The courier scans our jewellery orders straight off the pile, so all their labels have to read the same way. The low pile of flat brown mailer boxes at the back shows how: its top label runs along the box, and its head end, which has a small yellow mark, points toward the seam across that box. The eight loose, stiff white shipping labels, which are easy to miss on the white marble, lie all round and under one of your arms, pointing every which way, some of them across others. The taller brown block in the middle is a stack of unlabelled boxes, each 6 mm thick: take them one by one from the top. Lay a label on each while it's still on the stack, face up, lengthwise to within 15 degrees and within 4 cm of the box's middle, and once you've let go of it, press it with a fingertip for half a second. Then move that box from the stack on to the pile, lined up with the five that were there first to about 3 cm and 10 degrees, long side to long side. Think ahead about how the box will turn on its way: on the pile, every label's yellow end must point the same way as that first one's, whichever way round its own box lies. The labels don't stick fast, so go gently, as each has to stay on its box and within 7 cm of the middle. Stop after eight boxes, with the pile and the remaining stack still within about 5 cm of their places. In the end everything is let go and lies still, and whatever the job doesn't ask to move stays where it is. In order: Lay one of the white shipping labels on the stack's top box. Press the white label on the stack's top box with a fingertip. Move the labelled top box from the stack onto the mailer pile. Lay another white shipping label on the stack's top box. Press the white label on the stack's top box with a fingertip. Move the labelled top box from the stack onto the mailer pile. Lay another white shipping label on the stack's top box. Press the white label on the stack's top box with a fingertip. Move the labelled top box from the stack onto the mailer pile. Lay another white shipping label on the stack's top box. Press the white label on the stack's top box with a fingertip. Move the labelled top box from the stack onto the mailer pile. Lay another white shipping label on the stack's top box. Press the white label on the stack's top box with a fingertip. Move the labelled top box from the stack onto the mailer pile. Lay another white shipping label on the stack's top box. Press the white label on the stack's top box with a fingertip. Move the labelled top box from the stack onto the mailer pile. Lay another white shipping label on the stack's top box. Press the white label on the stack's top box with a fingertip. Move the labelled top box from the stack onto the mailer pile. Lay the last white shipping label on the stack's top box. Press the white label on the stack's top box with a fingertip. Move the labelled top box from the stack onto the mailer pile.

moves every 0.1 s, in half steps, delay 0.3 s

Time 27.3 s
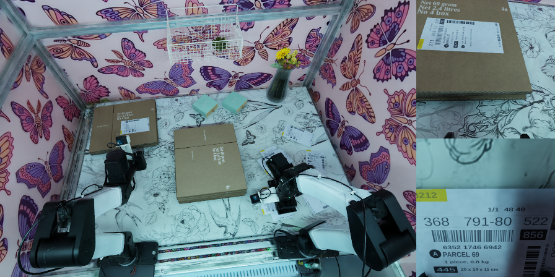C558 R560718311500600498482502598078 L421700359497551586599487511049

R500496500500500500494
R499496501500500500495
R500498503500500500495
R498504504501500501507
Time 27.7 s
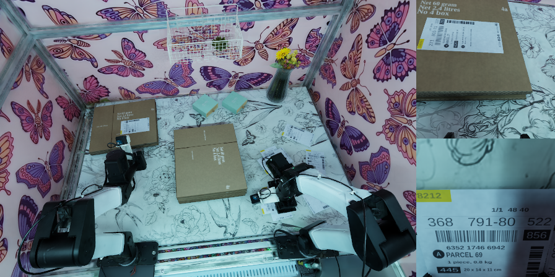C558 R560718311500600497482502598076 L421700359497551586599487511049

R498508504
R498508504
R500512503
R500514503
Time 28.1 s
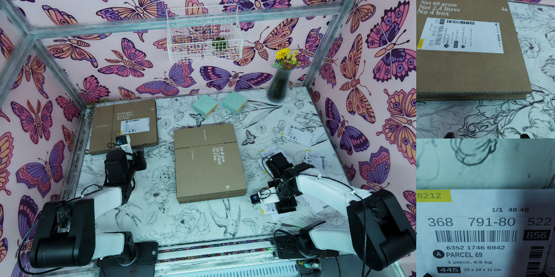C558 R560718311500600497482503598076 L421700359497551586599487511049

R500514503
R500500500
hold
hold
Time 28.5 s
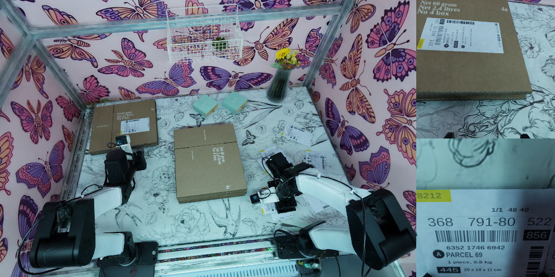C558 R560718311499600497482503598076 L421700359497551586599487511049

hold
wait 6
R500488500 L506500497498504491500
R500472500503500500500 L513500493494508484500
R499442501504508502500 L525500488490514474500
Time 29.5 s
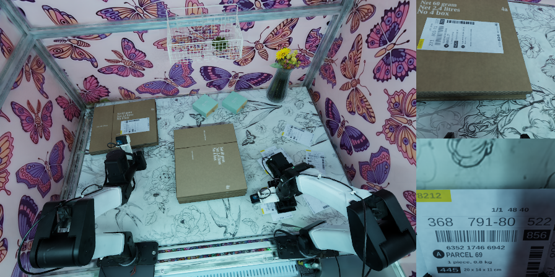C558 R560718311499600498482502598076 L421700359497551586599487511049

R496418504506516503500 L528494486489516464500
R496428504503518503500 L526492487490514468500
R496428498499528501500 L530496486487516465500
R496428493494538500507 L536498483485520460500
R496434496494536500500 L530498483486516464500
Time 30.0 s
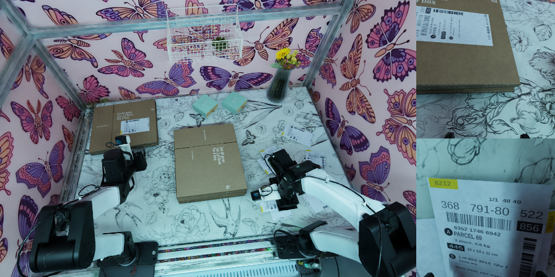C558 R558708314496600504486495599073 L424700358509554584597476506049

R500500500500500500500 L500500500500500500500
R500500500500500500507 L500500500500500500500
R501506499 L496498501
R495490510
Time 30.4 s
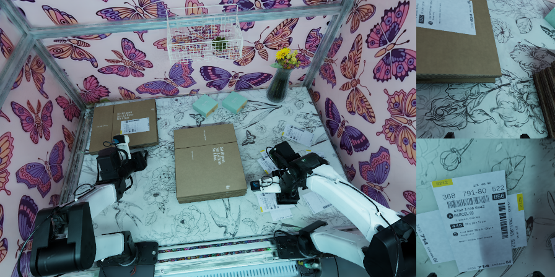C558 R557699314495600505499495600070 L427701357521557580593463502049

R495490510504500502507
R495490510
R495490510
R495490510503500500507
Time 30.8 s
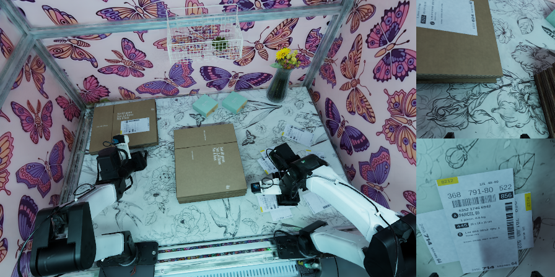C558 R558701313496600503497497600066 L427700357519557580593464503049

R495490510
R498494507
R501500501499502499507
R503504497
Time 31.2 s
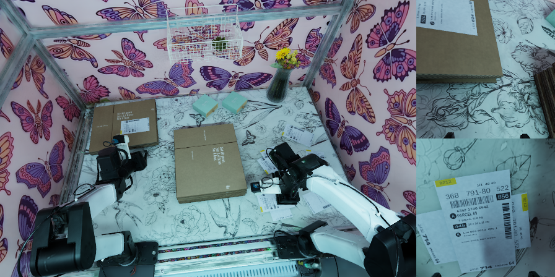C558 R557700314495600505497495600063 L427700357520557580593464503049

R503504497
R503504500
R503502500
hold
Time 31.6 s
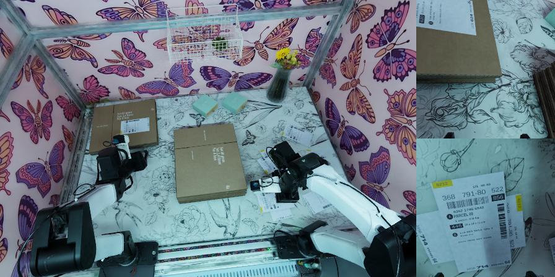C558 R557700314496600504497495600061 L427700357520557580593464502049

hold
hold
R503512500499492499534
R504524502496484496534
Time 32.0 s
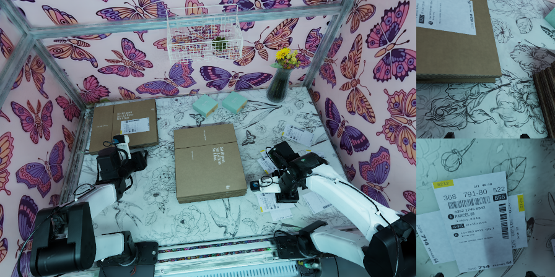C558 R557700314496600504497496600061 L427700357520557580593464502049

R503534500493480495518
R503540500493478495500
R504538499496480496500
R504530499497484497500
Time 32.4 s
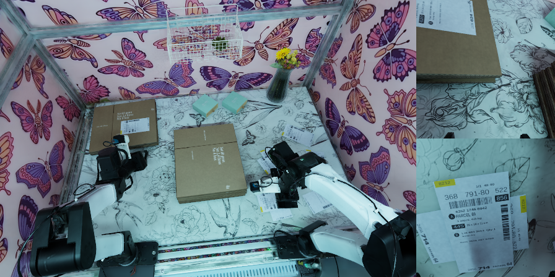C558 R557702314497600501493498600094 L427700357520557580593464502049

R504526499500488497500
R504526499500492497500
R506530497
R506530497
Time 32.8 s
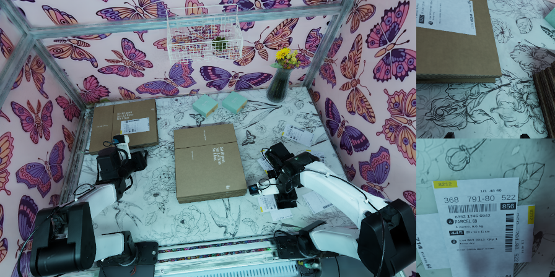C558 R557706314498600500486500599094 L427700357520557580593464502049

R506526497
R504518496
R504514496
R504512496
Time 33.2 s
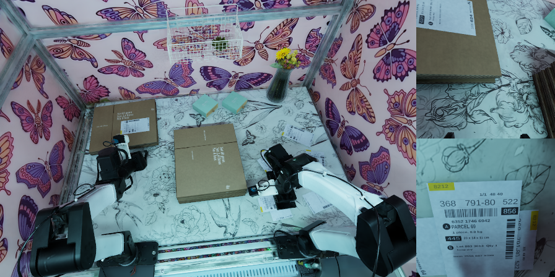C558 R557708314499600499486501599094 L427700357520556580593464502049

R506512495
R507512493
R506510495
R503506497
